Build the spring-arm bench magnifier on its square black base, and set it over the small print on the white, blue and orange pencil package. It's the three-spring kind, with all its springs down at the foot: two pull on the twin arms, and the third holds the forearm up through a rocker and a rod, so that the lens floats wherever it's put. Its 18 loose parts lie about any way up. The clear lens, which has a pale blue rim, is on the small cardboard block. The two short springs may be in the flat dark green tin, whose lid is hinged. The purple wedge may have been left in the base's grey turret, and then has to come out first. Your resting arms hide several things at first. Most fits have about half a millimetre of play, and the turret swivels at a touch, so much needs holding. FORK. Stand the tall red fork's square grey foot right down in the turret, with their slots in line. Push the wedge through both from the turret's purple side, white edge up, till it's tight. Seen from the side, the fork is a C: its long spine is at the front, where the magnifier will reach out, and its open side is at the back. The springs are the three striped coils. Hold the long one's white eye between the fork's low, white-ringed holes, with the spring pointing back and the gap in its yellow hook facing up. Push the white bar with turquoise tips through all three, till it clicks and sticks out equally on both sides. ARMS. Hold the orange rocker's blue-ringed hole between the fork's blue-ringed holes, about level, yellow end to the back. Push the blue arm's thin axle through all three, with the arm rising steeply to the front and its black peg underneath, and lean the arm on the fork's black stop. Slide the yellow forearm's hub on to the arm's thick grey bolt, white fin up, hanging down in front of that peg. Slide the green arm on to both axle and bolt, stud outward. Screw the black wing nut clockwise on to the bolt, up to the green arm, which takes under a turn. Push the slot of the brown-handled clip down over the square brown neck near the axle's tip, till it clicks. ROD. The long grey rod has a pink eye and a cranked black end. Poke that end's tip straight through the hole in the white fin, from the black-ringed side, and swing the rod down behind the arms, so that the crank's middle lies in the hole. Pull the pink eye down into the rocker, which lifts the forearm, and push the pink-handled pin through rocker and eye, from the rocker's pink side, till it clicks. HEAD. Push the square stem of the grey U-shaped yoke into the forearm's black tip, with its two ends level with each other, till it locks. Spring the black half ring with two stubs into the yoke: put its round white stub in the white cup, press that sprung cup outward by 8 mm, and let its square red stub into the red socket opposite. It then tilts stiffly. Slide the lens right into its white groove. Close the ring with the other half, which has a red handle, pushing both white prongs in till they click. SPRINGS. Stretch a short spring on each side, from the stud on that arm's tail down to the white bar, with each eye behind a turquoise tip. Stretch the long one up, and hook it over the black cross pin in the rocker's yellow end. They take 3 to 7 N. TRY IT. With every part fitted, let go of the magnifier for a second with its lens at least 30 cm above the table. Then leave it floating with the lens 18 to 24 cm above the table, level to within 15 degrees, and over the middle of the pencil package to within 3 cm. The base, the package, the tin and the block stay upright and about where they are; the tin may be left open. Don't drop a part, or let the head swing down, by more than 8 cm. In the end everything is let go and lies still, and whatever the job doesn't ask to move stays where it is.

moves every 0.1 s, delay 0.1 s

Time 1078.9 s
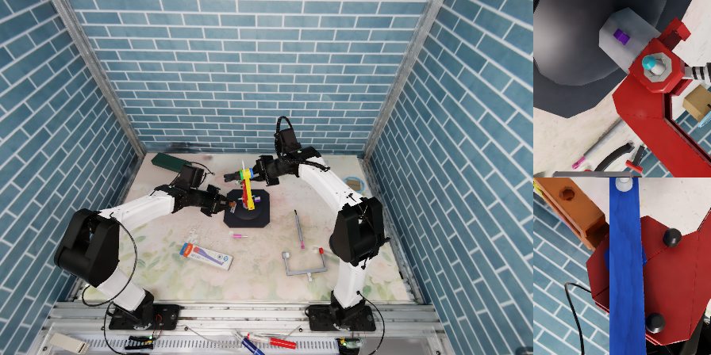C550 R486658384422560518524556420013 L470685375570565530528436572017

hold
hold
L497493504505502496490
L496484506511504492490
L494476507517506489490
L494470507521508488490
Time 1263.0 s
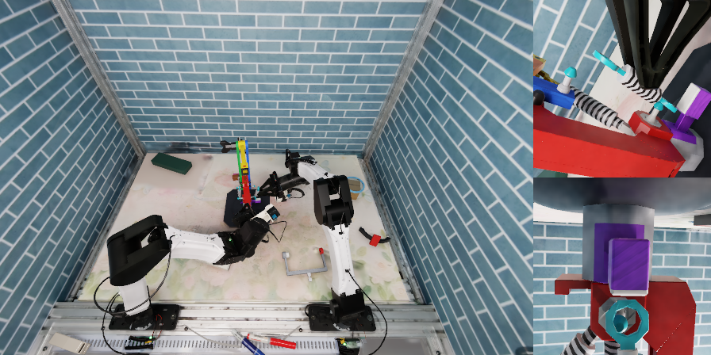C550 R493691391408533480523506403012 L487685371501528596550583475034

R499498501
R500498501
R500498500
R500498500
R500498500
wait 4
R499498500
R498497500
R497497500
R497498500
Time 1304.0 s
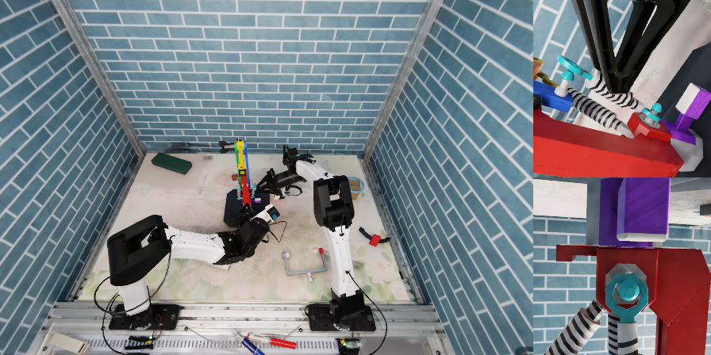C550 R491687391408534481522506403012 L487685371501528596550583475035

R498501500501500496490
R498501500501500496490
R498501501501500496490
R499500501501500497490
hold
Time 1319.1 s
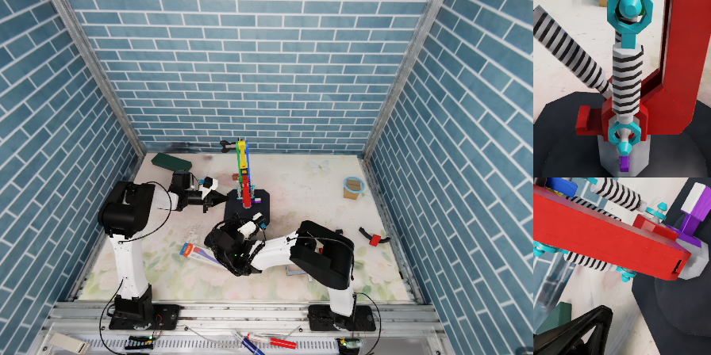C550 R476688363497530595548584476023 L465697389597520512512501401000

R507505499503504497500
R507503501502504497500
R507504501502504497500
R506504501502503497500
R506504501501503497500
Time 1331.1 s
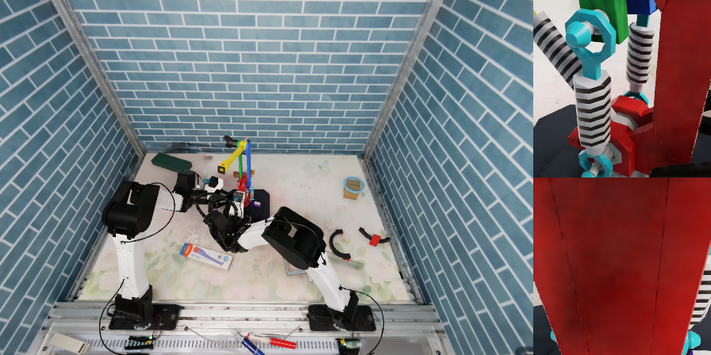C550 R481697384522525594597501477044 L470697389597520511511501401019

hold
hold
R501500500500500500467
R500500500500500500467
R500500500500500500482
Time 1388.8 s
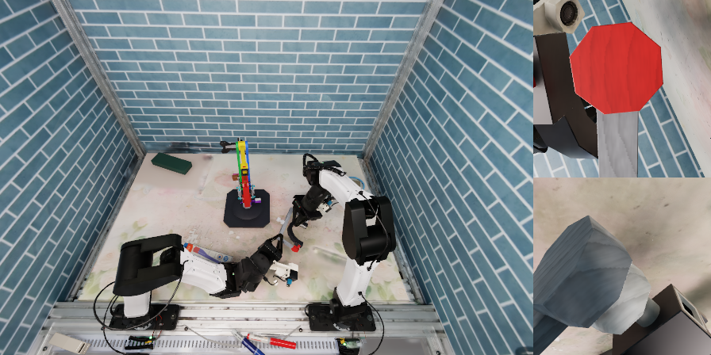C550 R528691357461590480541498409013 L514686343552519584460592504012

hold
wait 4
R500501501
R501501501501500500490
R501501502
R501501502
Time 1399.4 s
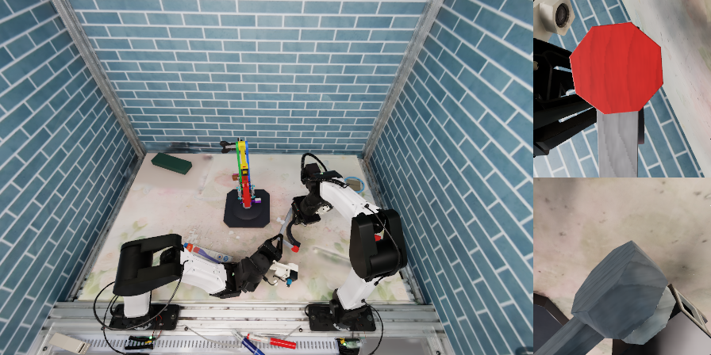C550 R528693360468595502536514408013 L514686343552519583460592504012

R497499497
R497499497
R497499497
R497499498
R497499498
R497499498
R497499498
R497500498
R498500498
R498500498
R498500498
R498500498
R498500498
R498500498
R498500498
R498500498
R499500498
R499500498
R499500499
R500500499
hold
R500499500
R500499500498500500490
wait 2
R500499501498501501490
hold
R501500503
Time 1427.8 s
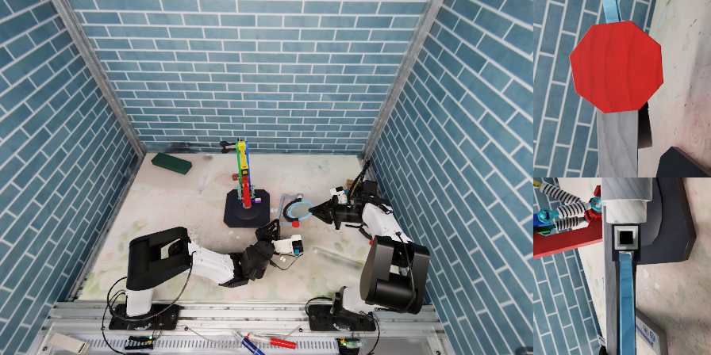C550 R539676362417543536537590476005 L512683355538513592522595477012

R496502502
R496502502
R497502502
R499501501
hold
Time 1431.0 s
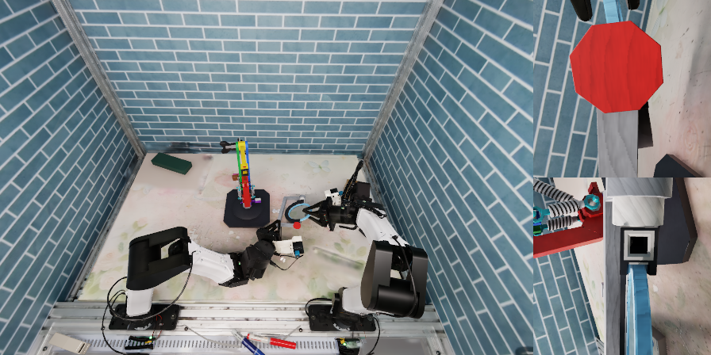C550 R535679362418544535538589476019 L513683355541514590521595476012

R502497503 L495498503501496499490
R510494499 L496498502501496499490
R517490496 L496498502501497499490
R522487492 L498499502
R522484490 L499499502
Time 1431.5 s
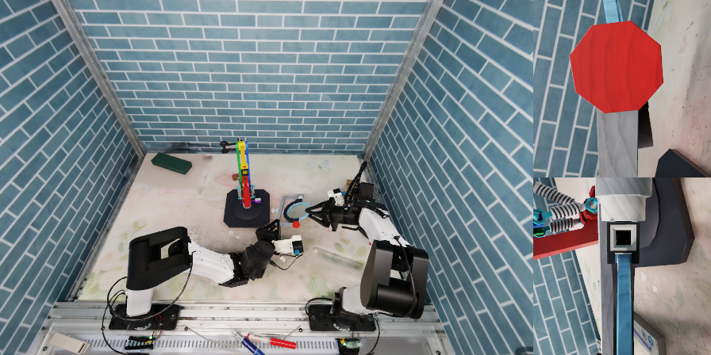C550 R539677361418544537537590476019 L512683355539514591521595477012

R518492491503499496529
R515500492505499493529
R513505495507500490516
R516508497509501487500
R523512496511504483500
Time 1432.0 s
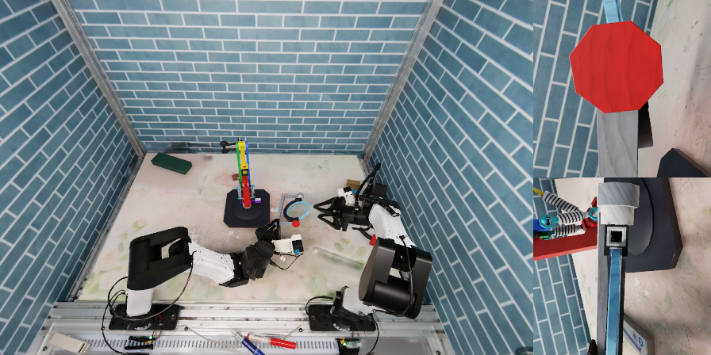C550 R546675360420545541541589481048 L512683355538513592522595477012

R530516495512507480500
R536518495512509477500
R538518495513509475500
R539518496512509474500 L500500500501503502490
R540518495511509474500 L499500501502506503490
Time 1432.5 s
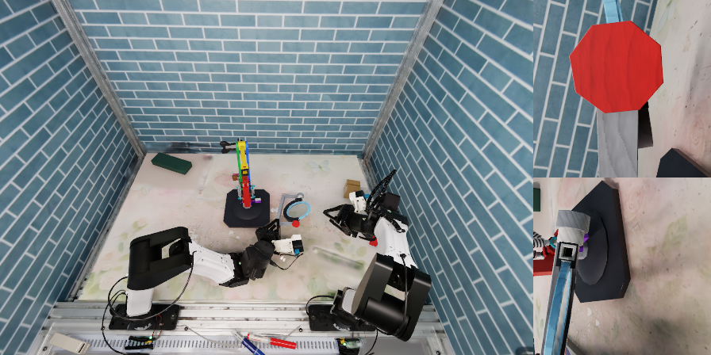C550 R556679358435553555557581489048 L512683355538513592522595477012

R541517494510509473500 L498500501503509504490
R542516494509509472500 L495502502504510505490
R542516492508510472500 L494502502504510506490
R543515491507510472500 L495499501505511506490
R543515489506511472500 L497496500505512505490
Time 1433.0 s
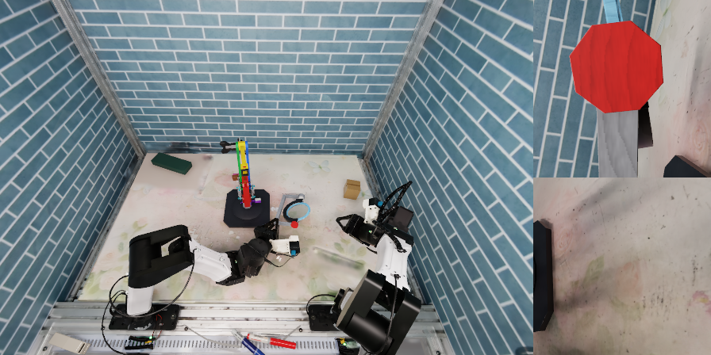C550 R569685354459560569576564490048 L512684357544512589517596479012

R544513489505511471500 L497495499506513504490
R544512487503511471500 L497493499506513504490
R545511486502512471500 L497490499506513503490
R545510484501512471500 L498489498505510502490
R544510483500513472500 L499487496504507500490
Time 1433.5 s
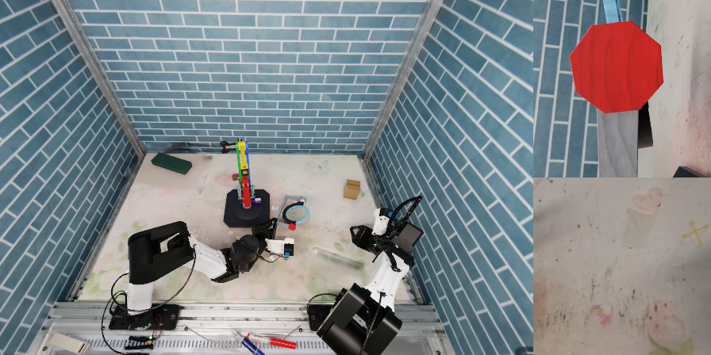C550 R583689349487563576590540482048 L510686358554512583507598481012

R534506488500510478500 L499486495503505498490
R531504489499509480500 L498486495502504498490
R529503489499509482500 L497487496502503498490
R529503487498509482500 L497488496502502498490
R525502489498508485500 L497489498
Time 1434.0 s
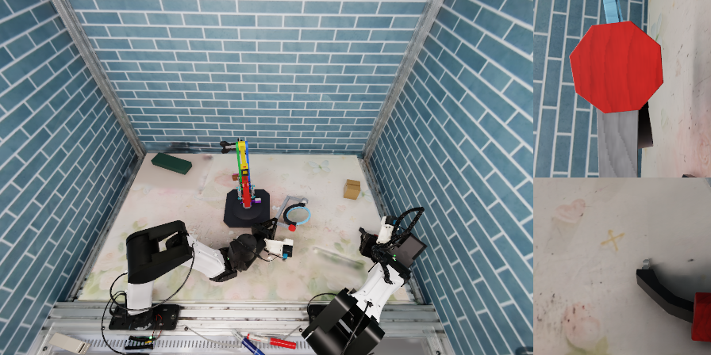C550 R593693343511563577594518472048 L511684358557511581506598483012

R522502490498507487500 L498494499
R519502490498507490500 L499498500
R517503490499507491500
R515502490499507492500
R515502491499507492500
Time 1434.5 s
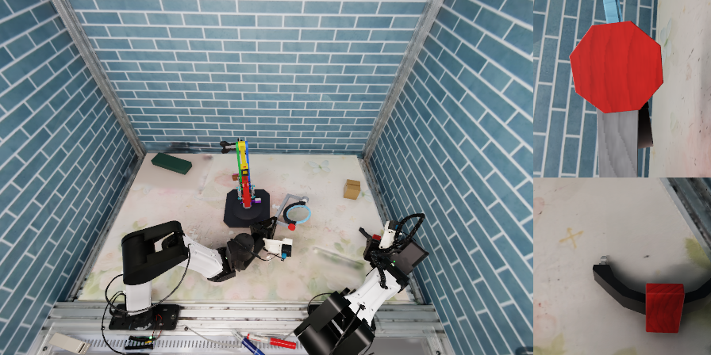C550 R597694340520563575594510467048 L510682357558509581507598484012

R515502491498507492500
R514501492498506493500
R512501494499505494500
R511500496499505495500
R509500497499504495500
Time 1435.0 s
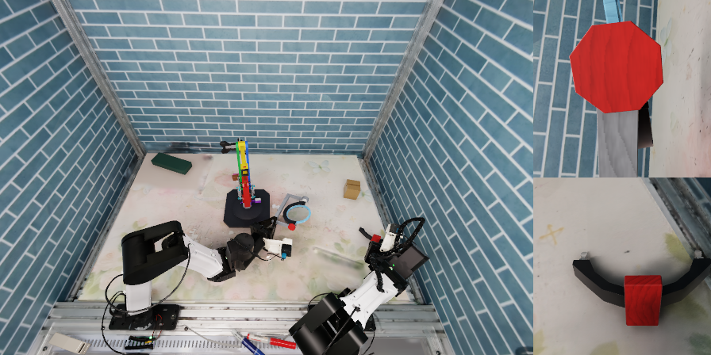C550 R598695338524562575593506465048 L510682357558509581507598484012

R509499497499504496500
R509499497499504496500
R507499498499503497500
R505500498499502498500
R503500499
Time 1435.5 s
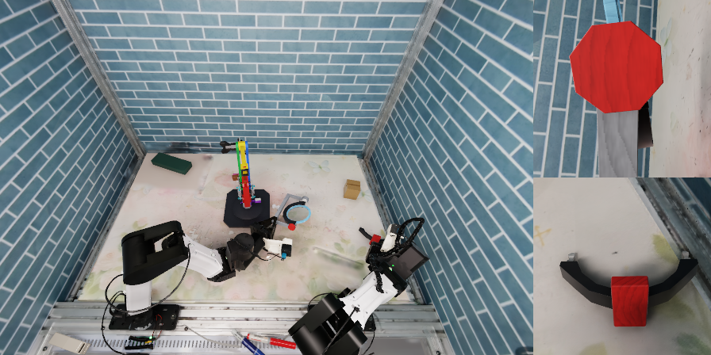C550 R600695338528562573593503462048 L510682357558509581507598484012

hold
hold
hold
hold
R509500511503501497500
R519499523506503494500
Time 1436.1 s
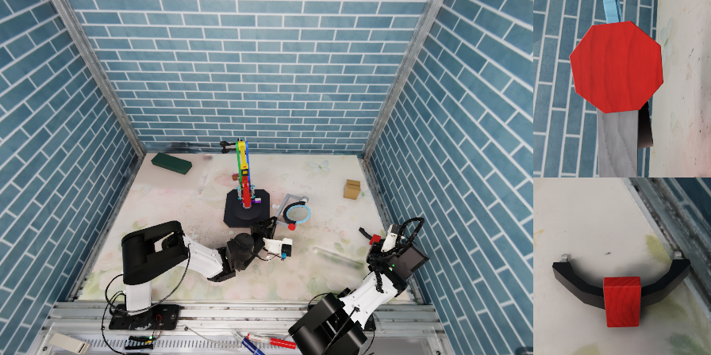C550 R601694337530562573592502461048 L510682357558509581507598484012

R518504526505502495500
R512509525503501498500
R508506519503501498500
R505504515503501499500
R504502512503501499500
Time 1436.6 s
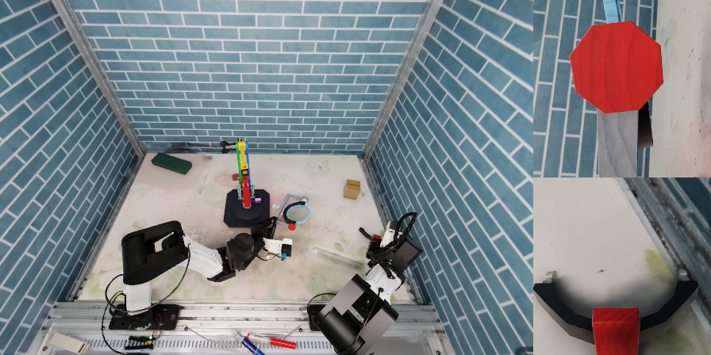C550 R604700344530562573592501462048 L510682357558509581507598484012

R503502510
R502500509
R502500508
R502501508
R501502508
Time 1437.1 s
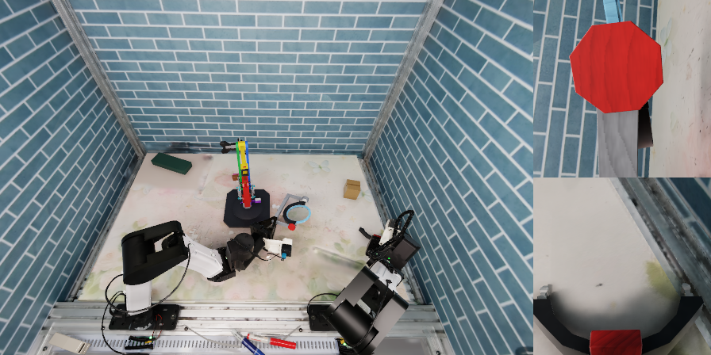C550 R606702347531561573592500461048 L510682357558509581507598484012

R501503508
R501502508
R501502508
R501502508
R502503509
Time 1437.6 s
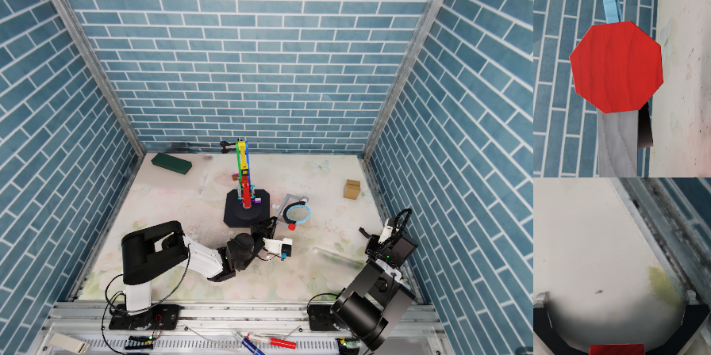C550 R606704349531561573592500461048 L510682357558509581507598484012

R502503509
R502502509
R503501509
R503500510
R503501510
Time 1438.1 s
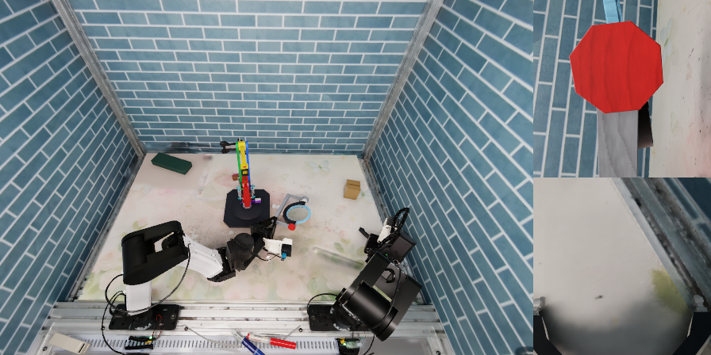C550 R607706351530561573592500461048 L510682357558509581507598484012

R502501510
R502502509502500501500
R501501508
R501499507
R501496506
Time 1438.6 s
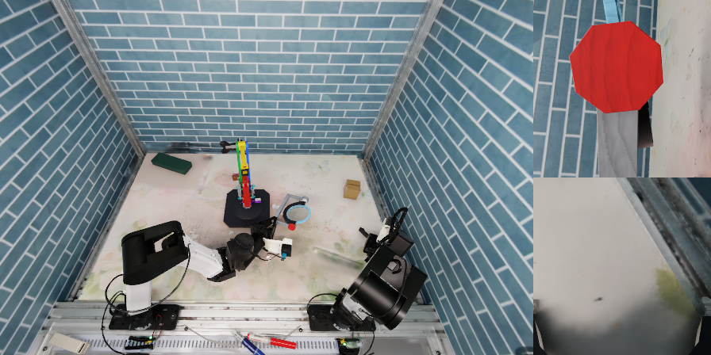C550 R607709352530562573592501461048 L510682357558509581507598484012

R500496506
R500497505
R500497505
R500497504
R500497504
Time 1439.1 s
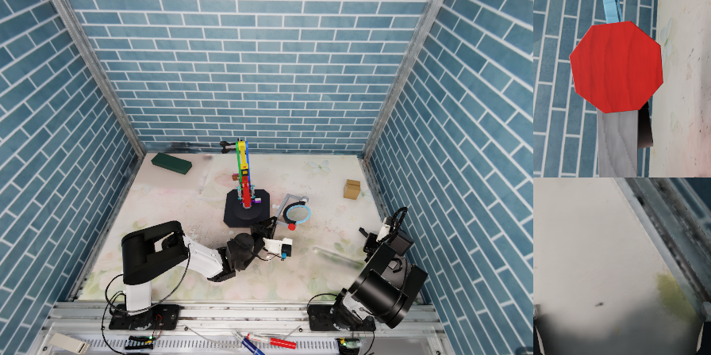C550 R607709353530561573592502461048 L510682357558509581507598484012

R501497503
R501497503
R502497502
R502497502
R501498501
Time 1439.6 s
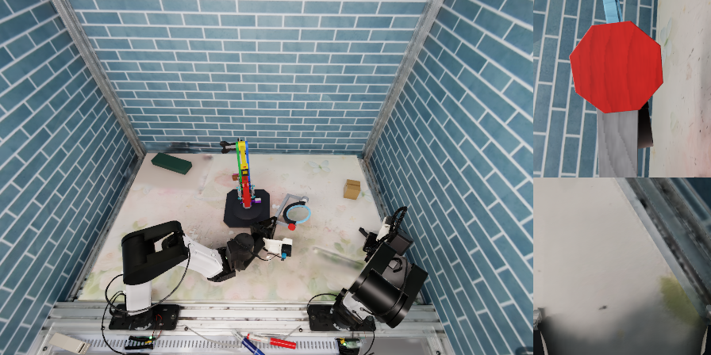C550 R607708353530561574592502461048 L510682357558509581507598484012

hold
hold
hold
R500500500500500500464
R500500500500500500464
R500500500500500500481
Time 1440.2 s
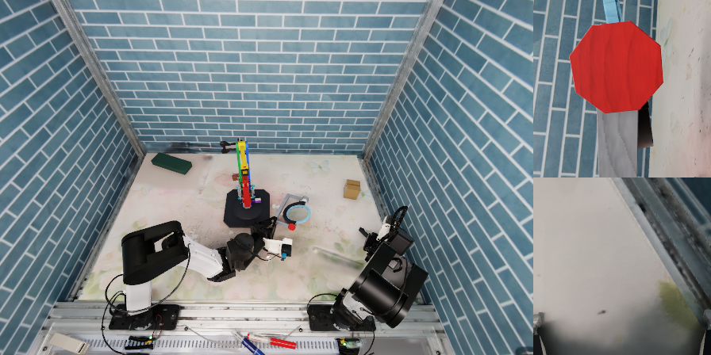C550 R607708354530560574592502461025 L510682357558509581507598484012

R500500500500500500488
R500500500500500500488
R500500500500500500488
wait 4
R500491500
R500481500
R499466500
R499456499
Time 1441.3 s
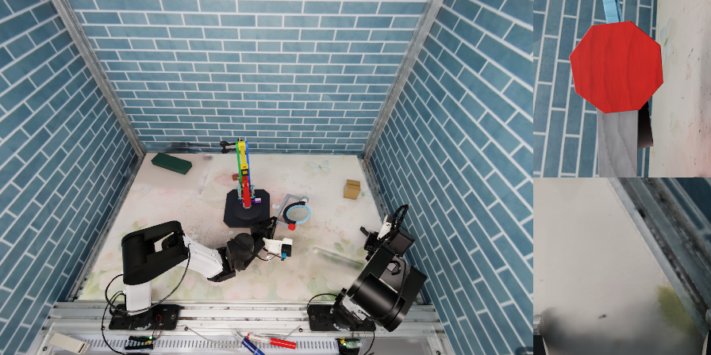C550 R608704354530560574592502461025 L510683357558509581507598484012

R490475495494495501490
R482500491488490503490
R474521488484485504490
R471525489483483504490
R470515493485479501490
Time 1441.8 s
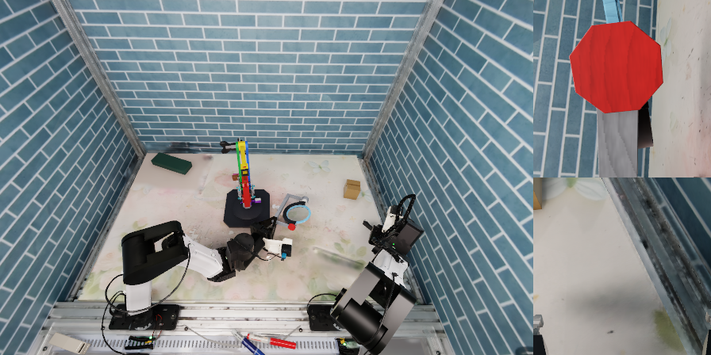C550 R606695354526562574595498468025 L510683357558509581507598484012

R469507496487475500490
R468503495488473499490
R466502493488472500490
R462502490489471501490
R461501489489470501490
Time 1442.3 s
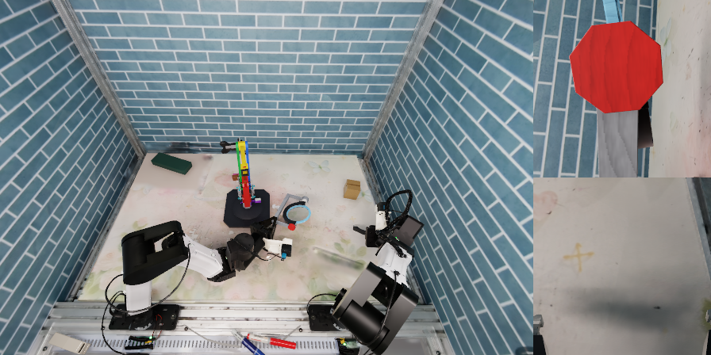C550 R598695354509571570600492495025 L510683357558509581507598484012

R459500487491470502490
R458498486492469503490
R457495485493470505490
R456492486494470506490
R454489488496471509490
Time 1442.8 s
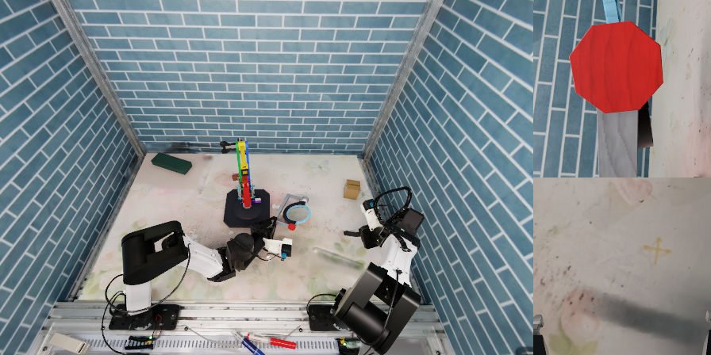C550 R588691353489576564595490528025 L510683357558509581507598484012

R452488490497471511490
R450488491497471514490
R449486491497472515490
R449483491498472517490
R449481490498473518490
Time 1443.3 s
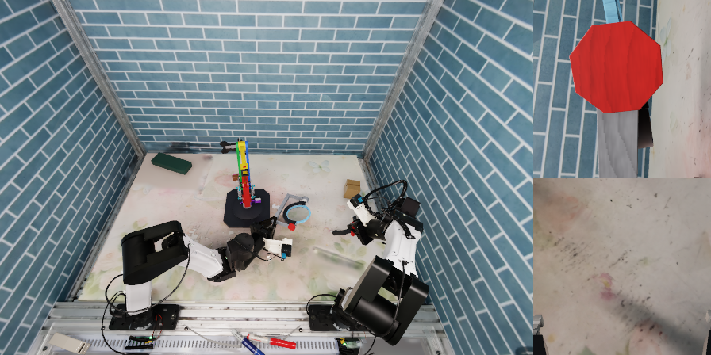C550 R575685354464575555581496558025 L510683357558509581507598484012

R451479490499475518490
R453478490499477518490
R458478489499480517490
R463479489498482517490
R467481488497485516490
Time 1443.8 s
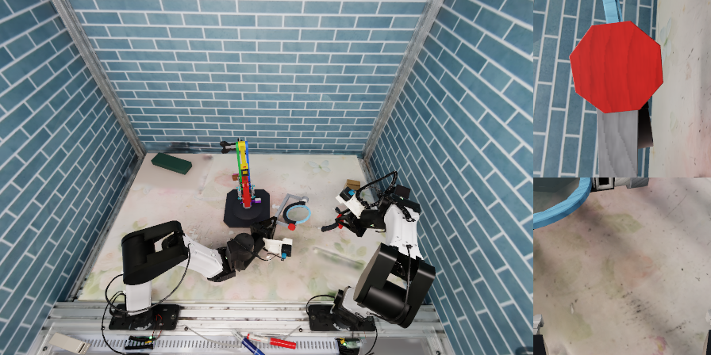C550 R563678356441568544561501579025 L510683357558509581507598484012

R469482488497487516490
R470484490497489514490
R472485494497491514490
R473488495496493512490
R476491494495495511490
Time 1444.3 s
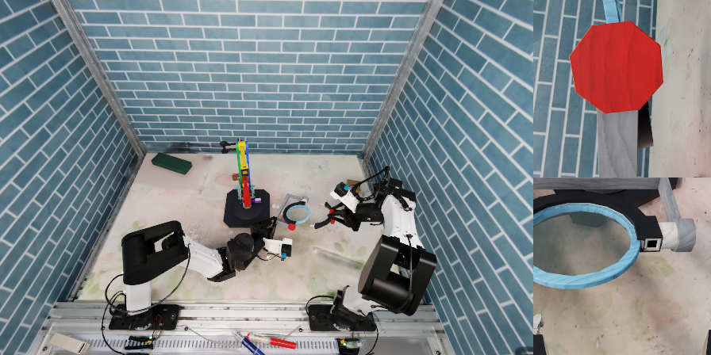C550 R555673358430561536548503588025 L510683357558509581507598484012

R480494492495497510490
R484495493495499509490
R485497494495500509490
R484498494494500508490
R484499493494500508490
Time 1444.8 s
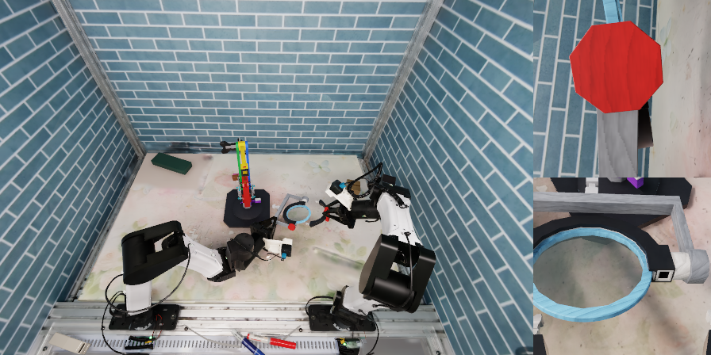C550 R551672359427559534545503589025 L510683357558509581507598484012

R484501490493499508490
R484502488493499508490
R485502486493499508490
R487502486493500508490
R489500486493500507490
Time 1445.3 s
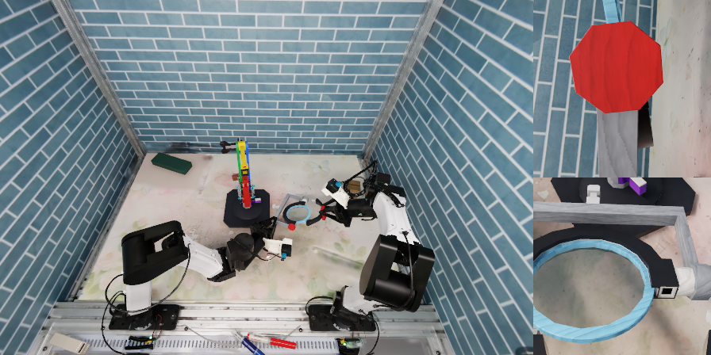C550 R548672360427559533544504590025 L510683357558509581507598484012

R490499486494500507490
R490498486494499507490
R490498486494499507490
R491499487494499506490
R493499490495500505490
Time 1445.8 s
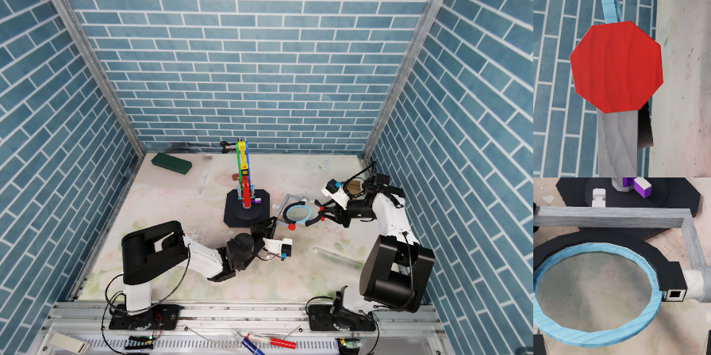C550 R547672359425558532544507590025 L510683357558509581507598484012

R496499493497500503490
R498499497
hold
hold
hold
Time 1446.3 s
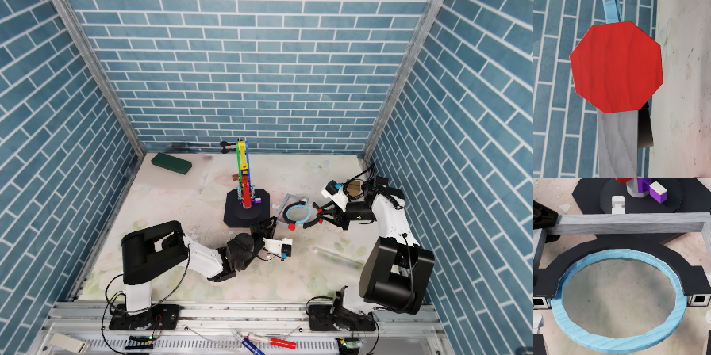C550 R546672357423556530543511589025 L510683357558509581507598484012

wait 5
R499501500
R498502500
R497501500
R497500501
R497499502
R497500502
R498500502
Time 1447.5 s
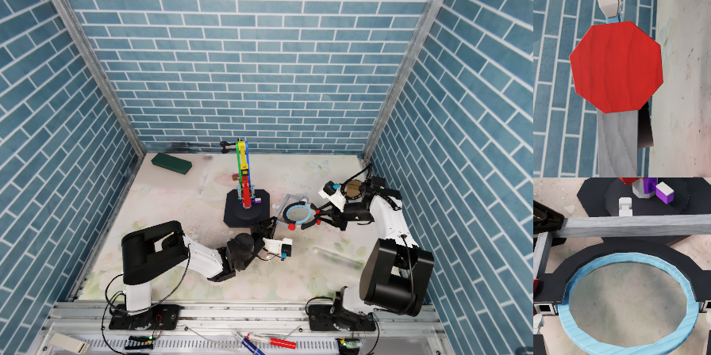C550 R544672356422556529543513589025 L510683357558509581507598484012

R500500502
R501500503
R502500502
R502500502
R502500502
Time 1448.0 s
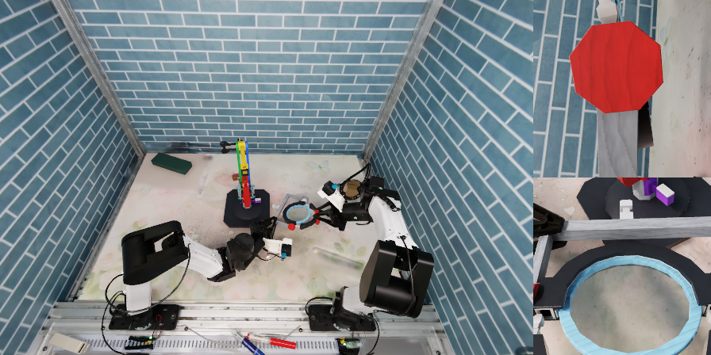C550 R543672356422555530543513589025 L510683357558509581507598484012

R502500501
hold
R501501501
R500502502
R499502502
R498502501
R497503501
R497503501
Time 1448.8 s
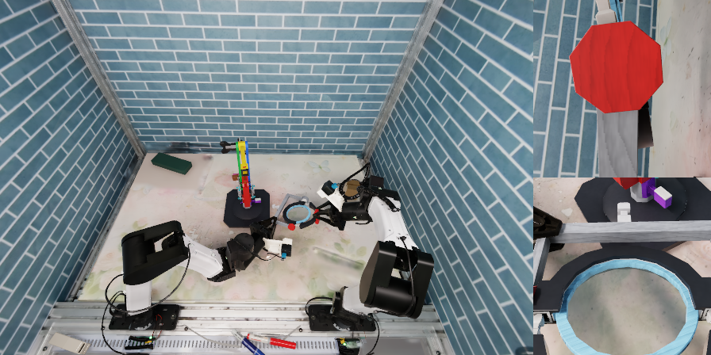C550 R543672357422555530543511589025 L510683357558509581507598484012

R497503501
R497502501
R497502501
R497502501
R498502500
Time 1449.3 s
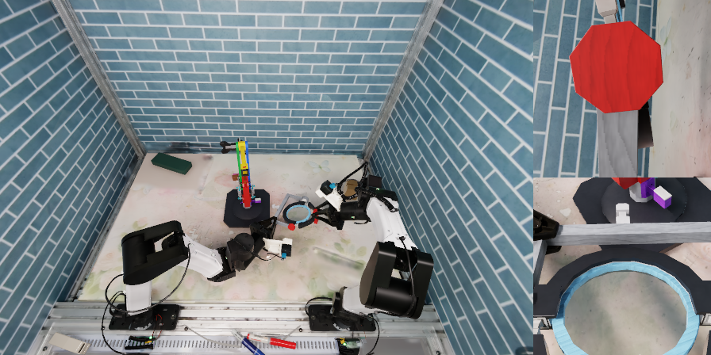C550 R542673357423556530543511589025 L510683357558509581507598484012

hold
hold
hold
R498501500
R497502501
R497502501
